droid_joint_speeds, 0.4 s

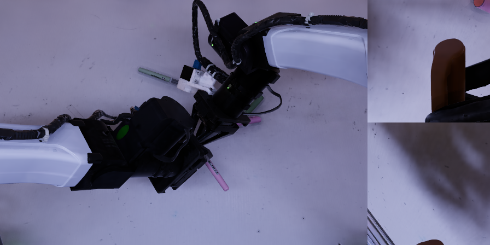R joints 33 112 77 -54 -41 4, 237 -14 84, -35 56 -75, 36 -66 -66, 17. L joints -59 87 42 -4 -1 -90, 199 -19 79, 35 -55 -75, 39 -65 66, 32. Camera -109 1 695, 53 1 -85, 2 -100 0

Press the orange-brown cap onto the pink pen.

[0.01, -0.01, -0.01, 0.01, 0.00, 0.01, 0.99, 0.00, 0.00, 0.00, 0.00, -0.01, 0.00, 0.65]
